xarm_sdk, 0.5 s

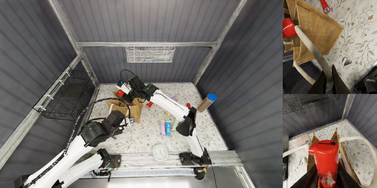R 360 181 264, 31 71 -64, 90 -43 -4, 35. L 189 201 216, 57 -8 -82, -80 -28 -53, 10. Camera -51 61 796, 63 -1 -78, -2 -100 0
right.set_servo_cartesian([360.3, 180.8, 264.4, -176.3, -50.4, 61.5])
right.set_gripper_position(324)
left.set_servo_cartesian([188.5, 201.5, 216.1, -146.9, -12.9, -78.9])
left.set_gripper_position(94)

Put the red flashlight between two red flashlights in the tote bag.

right.set_servo_cartesian([355.1, 192.8, 253.8, -186.8, -51.0, 74.2])
right.set_gripper_position(0)
left.set_servo_cartesian([188.7, 201.6, 216.3, -146.9, -12.9, -78.9])
left.set_gripper_position(0)
